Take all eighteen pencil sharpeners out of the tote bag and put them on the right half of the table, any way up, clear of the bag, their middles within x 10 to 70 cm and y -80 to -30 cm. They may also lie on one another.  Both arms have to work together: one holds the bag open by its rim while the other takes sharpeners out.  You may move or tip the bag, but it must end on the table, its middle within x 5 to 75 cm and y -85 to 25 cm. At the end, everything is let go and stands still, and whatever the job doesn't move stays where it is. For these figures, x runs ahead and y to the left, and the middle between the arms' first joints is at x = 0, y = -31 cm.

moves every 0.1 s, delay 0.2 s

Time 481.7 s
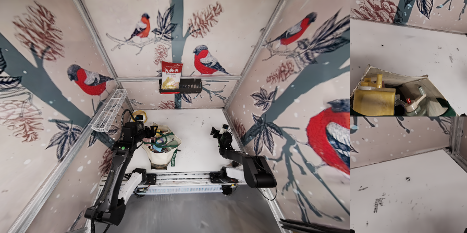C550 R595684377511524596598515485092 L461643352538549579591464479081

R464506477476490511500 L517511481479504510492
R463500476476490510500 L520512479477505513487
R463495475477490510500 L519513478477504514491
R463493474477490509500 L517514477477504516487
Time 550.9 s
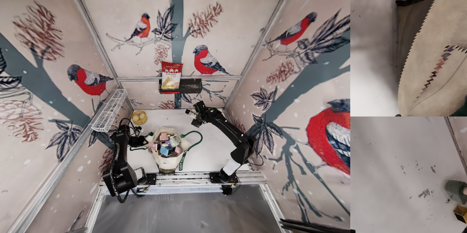C550 R543659382493584554544454577091 L446680339553581526584446497011

R460471462501475496500
R459474461501474496500
R459474461501474497500
R459476460502474498500
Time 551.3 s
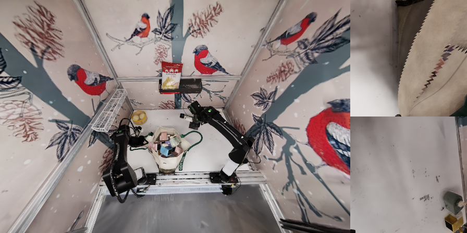C550 R534654371491586549520453586091 L446680339553581526584446497011

R459479460502474499500
R460482460502474499500
R459483460501474499500
R460483462501475500495
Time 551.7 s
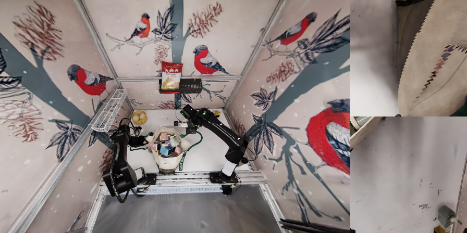C550 R524653360490589544493455589091 L446680339553581526584446497011

R463483464501477501495
R470483469502481503500
R473483473502483504500
R475482477501485506500
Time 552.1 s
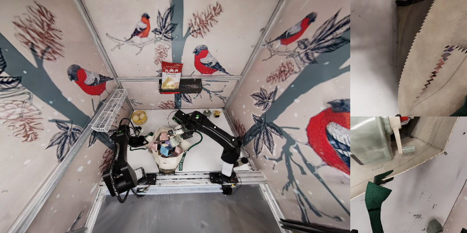C550 R514654350491591540468459585086 L446680339553581526584446497011

R476481479501487507500
R477482481501488508500
R479482481501490508500
R480482482501491509500
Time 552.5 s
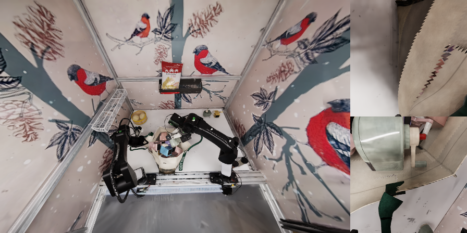C550 R511654346491592539456461581086 L446680339553581526584446497011

R480482484501492509500
R481482484500492509500
R480482484500491510500
R482482484500492510500
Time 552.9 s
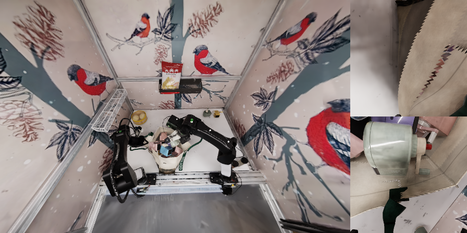C550 R509654343492592539450463578086 L446680339553581526584446497011

R484482486500494511500
R484482487500495511500
R484481489500496512500
R484481489500496512500
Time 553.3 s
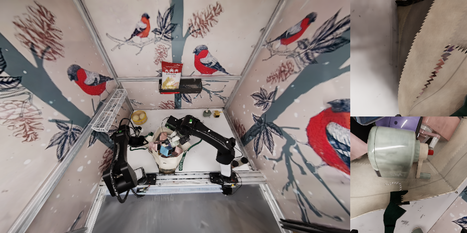C550 R507654342492592538447463576086 L446680339553581526584446497011

R485482489500496512500
R487484489500496511500
R491485493500498509500
R495486496500499508500
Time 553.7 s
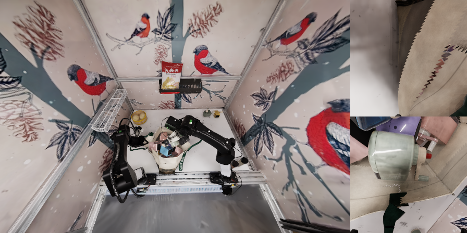C550 R506653341489592538446462575086 L446680339553581526584446497011

R498490498500500505500
R500494499
R500498500
hold
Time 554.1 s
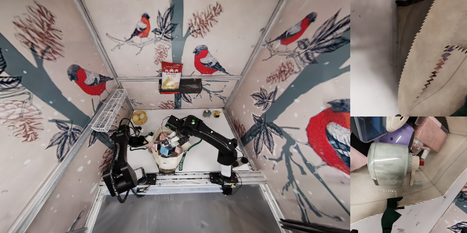C550 R504650339482591538447459575086 L446680339553581526584446497011

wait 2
R500515503497504497500
R499530505494507495500
R499545507492510492500
R498557508490512490500
R497561510489513489500
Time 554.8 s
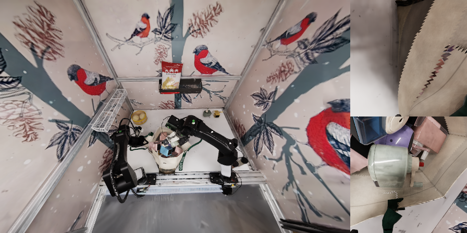C550 R504652339483592537449460576086 L446680339553581526584446497011

R497561511491511491500
R499559511493508493500
R500555510495505494500
R499541510497504496500
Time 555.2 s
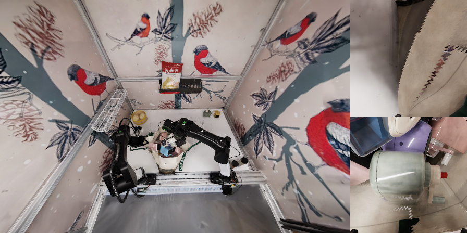C550 R503667342494595530454471584086 L446680339553581526584446497011

R497534509498502498500
R498533508498502498500
R501535507497501496500
R502531506497501496500
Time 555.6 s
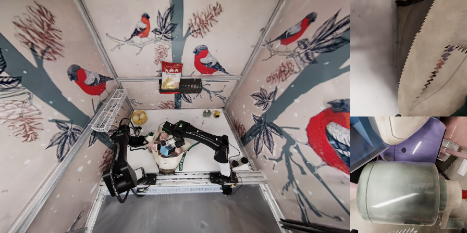C550 R503676344497596528456473586086 L446680339553581526584446497011

R502527505497501496500
R503528504497500495500
R504528503497500494500
R505529502497500494500
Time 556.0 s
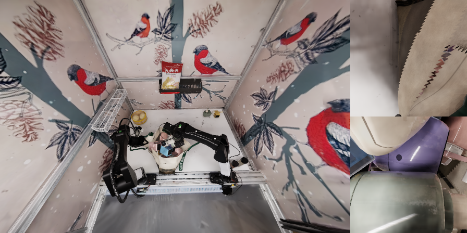C550 R502681346496596528458473586086 L446680339553581526584446497011

R505529502497500494500
R506527502497500494500
R506525501497500494500
R507524501497500493500
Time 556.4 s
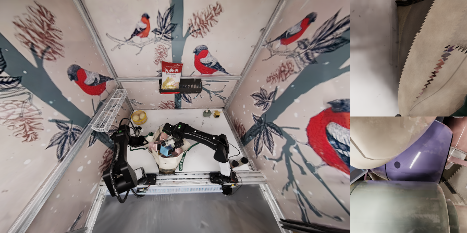C550 R502683346495596528458473587086 L446680339553581526584446497011

R507524501497500493500
R507523501498500493500
R507523501498500493460
R507523501498500493460
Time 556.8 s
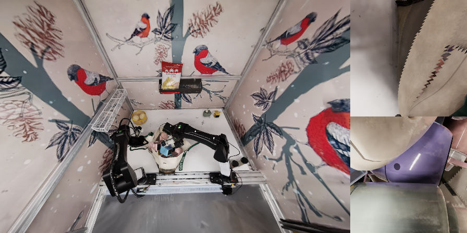C550 R501683346494596527458473587086 L446680339553581526584446497011

R507523501498500493460
R506523500498500493460
R506523500498500493460
R506523501498500493460
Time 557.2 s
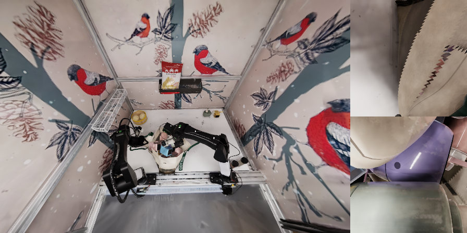C550 R502683346494596527458473587081 L446680339553581526584446497011

R506523501498500493490
R506523500498500493490
R506523501498500493490
R506523500498500493490
R506523501498500493490
R506523501498500493490
R506522500498500493490
R506523500498500493490
R506508499498500493490
R506493497498500493490
R500473493500500496490
R495455491502501500490
R492438490506504507490
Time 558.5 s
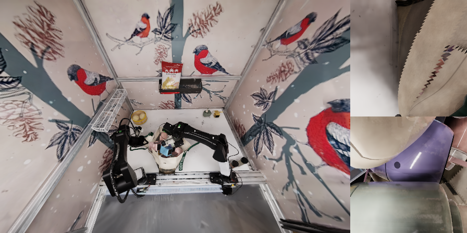C550 R501682347496596526457475587081 L446680339553581526584446497011

R491434490508507512490
R502442499507512513490
R510449508506516514490
R518454518506519515490
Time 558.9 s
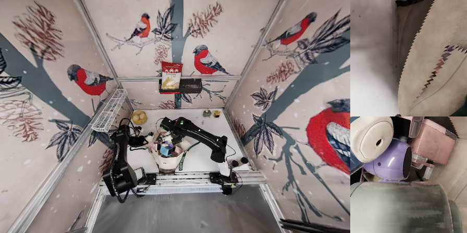C550 R496662344484593533463464586081 L446680339553581526584446497011

R522452523506521517490
R527452530506523517490
R527452533507524518490
R529462535505524516490
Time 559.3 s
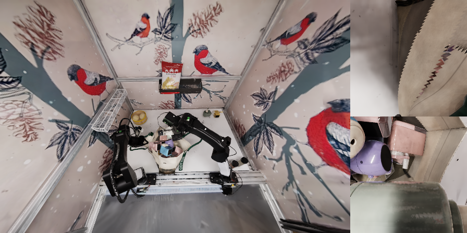C550 R498652349478589539482457589081 L446680339553581526584446497011

R531474535503523513490
R530485537503523512490
R529491537503523512490
R525497536503522513490
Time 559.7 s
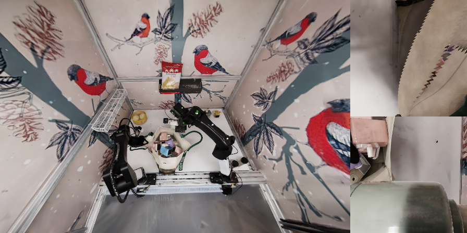C550 R506645360477586546508455589081 L446680339553581526584446497011

R522498537504522514490
R519502538504521514490
R517503537505520515490
R515503535505519514490
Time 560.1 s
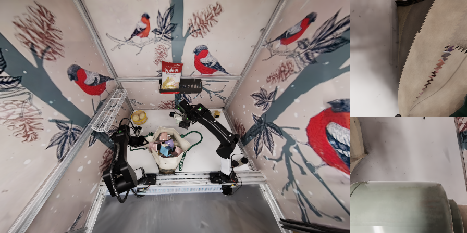C550 R516650371484586548529458586081 L446680339553581526584446497011

R514502535505518515490
R514501536506518515490
R515503536506518514490
R516504536506518514490
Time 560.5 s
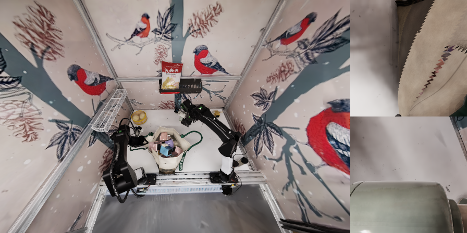C550 R523658381488586550548461579081 L446680339553581526584446497011

R515504537507518514490
R515506538506517514490
R515508538506517513490
R515511540506517513490
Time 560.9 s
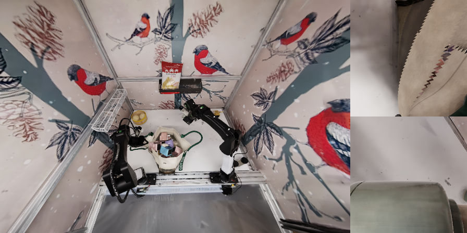C550 R530665390491585552564465568081 L446680339553581526584446497011

R514517540504517512490
R515523541503516511490
R515524541503516510490
R515523540503516510490
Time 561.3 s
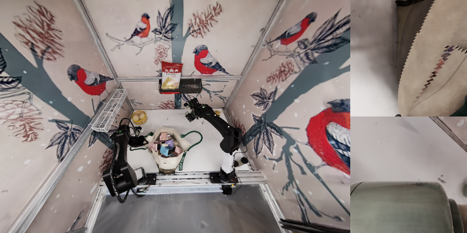C550 R537668399492583555576470557081 L446680339553581526584446497011

R515521540504516511490
R516520540505516511490
R516518541505516511490
R517518541505515511490
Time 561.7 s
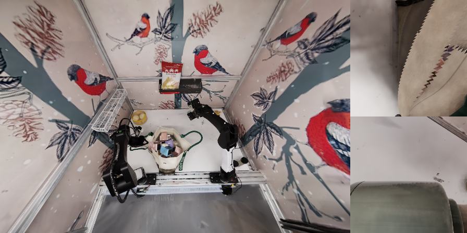C550 R544679410495584554587477543081 L446680339553581526584446497011

R517518542505515511490
R516514543507515511490
R516510545508515511490
R516509545508515511490
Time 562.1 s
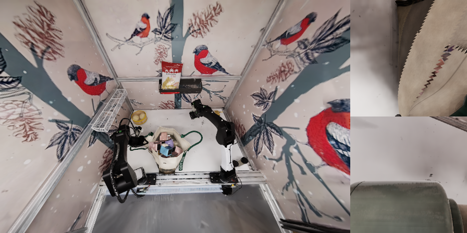C550 R551689419498585553594484529081 L446680339553581526584446497011

R516509545508514511490
R516515542507513510490
R515520538507512509490
R512521533506511508490
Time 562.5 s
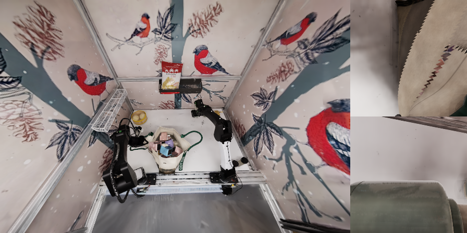C550 R557697430499583555598491515081 L446680339553581526584446497011

R507513527506508506490
R503508523507506505490
R501504521508504504490
R500501519508503504490
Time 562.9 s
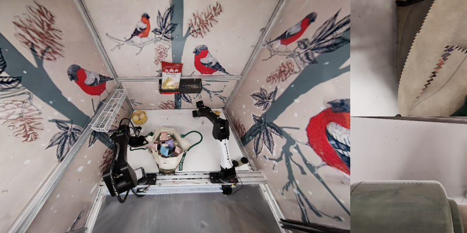C550 R562707436500584554600496506081 L446680339553581526584446497011

R501506516507502503490
R502510512505502502490
R502513510504502502490
R502513509503502501490
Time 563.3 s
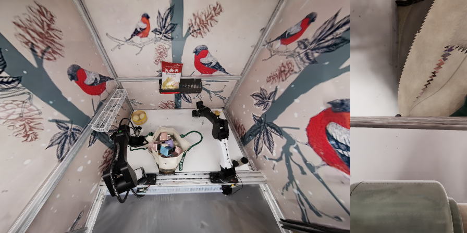C550 R561708438499582557600498504081 L446680339553581526584446497011

R502512508503502501490
R502510507503502501490
R502513506
R502516505
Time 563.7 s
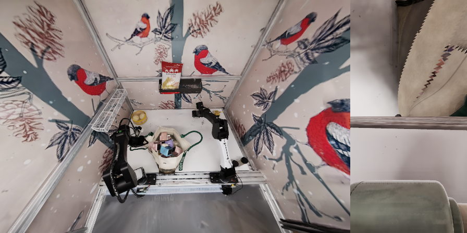C550 R561710439499581559600499504081 L446680339553581526584446497011

R503515503
R503515502
R503514502
R503514501
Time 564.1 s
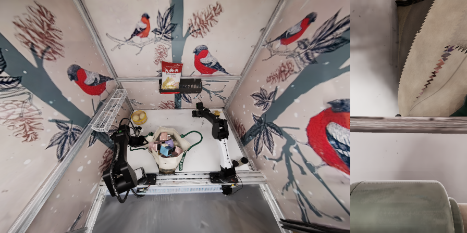C550 R561710440498580561600500503081 L446680339553581526584446497011

R503514501
R503513500
R503512499
R503511497
